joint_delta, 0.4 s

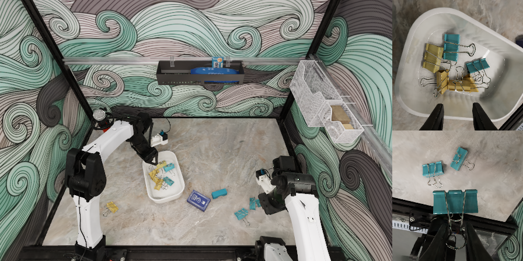R joints -6 54 57 -85 -1 -22, 141 -316 172, 14 0 -99, 29 -96 4, 18. L joints -17 119 104 -75 17 29, 366 138 116, -9 -28 -96, -72 -65 26, 37. Camera -134 -60 893, 66 0 -75, 0 -100 0

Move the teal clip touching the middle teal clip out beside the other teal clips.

R441478484498489413482 L499513490516513510501
